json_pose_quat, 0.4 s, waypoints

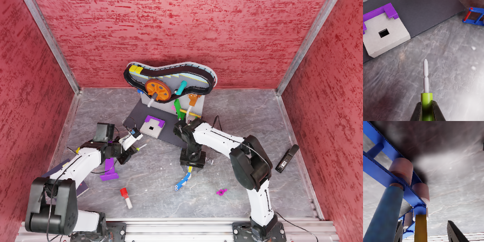R 241 -50 57, -26 4 -96, -16 -99 1, 51. L 311 199 93, 39 -51 -77, -79 -62 1, 12. Camera -132 21 962, 57 -3 -82, -1 -100 3
{"right": {"position": [0.241, -0.050, 0.057], "rotation": [0.008, -0.988, 0.081, 0.134], "gripper": 0.051}, "left": {"position": [0.311, 0.199, 0.093], "rotation": [0.152, 0.846, -0.411, 0.304], "gripper": 0.012}}

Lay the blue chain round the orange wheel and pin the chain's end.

{"right": {"position": [0.243, -0.046, 0.057], "rotation": [0.021, -0.988, 0.080, 0.127]}, "left": {"position": [0.312, 0.200, 0.093], "rotation": [0.150, 0.847, -0.409, 0.305], "gripper": 0.000}}
